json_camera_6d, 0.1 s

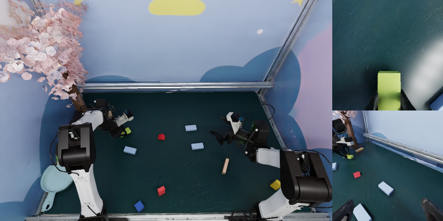R 246 71 883, -74 -38 55, 66 -57 49, 95. L -227 115 997, 40 38 83, 58 60 -55, 29. Camera 876, 0 -63 -77
{"right": {"position": [0.246, 0.071, 0.883], "rotation": [-0.125, -0.726, -0.676, 0.656, -0.572, 0.493], "gripper": 0.095}, "left": {"position": [-0.227, 0.115, 0.997], "rotation": [0.710, -0.704, -0.019, 0.580, 0.600, -0.551], "gripper": 0.029}}

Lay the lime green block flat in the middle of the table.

{"right": {"position": [0.246, 0.071, 0.883], "rotation": [-0.126, -0.726, -0.676, 0.656, -0.572, 0.493], "gripper": 0.096}, "left": {"position": [-0.191, 0.104, 0.973], "rotation": [0.749, -0.657, -0.086, 0.515, 0.658, -0.549], "gripper": 0.000}}
